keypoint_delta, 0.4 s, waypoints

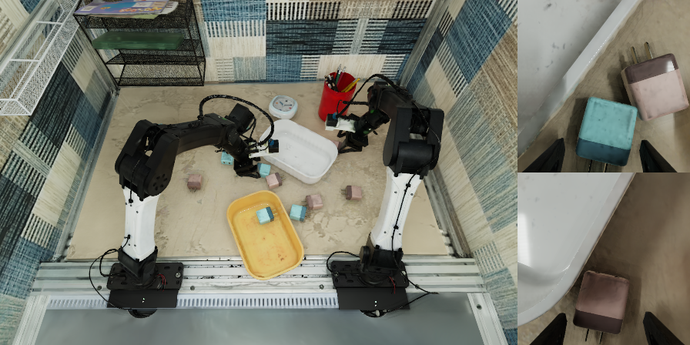R 263 821 608, -46 89 6, 11 -1 99, 64. L -21 830 520, 47 88 0, 0 0 -100, 64. Camera 860, -2 86 52, 100 2 0

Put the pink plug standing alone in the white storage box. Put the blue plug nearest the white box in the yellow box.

R499516500500499495500503495 L503509498497501494496502503
